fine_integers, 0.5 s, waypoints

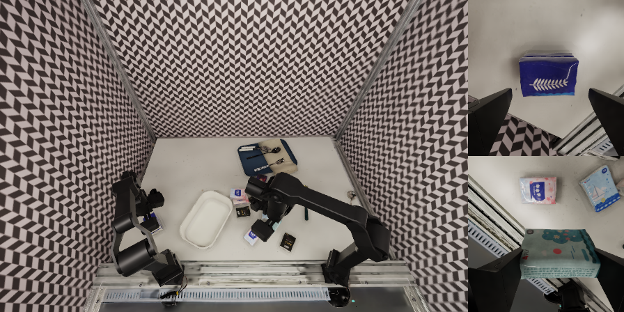R 135 -68 175, -9 -2 -100, 73 -69 -5, 63. L 194 433 93, -5 7 -100, -83 -55 0, 79. Camera -110 67 878, 63 0 -78, -1 -100 -1
13543,-6849,17494,-28715,-12386,1395,6310,19437,43296,9311,-27334,14677,1217,7854

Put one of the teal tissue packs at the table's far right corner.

13936,-7121,18074,-28583,-12191,986,6214,19439,43290,9318,-27340,14686,1227,7892
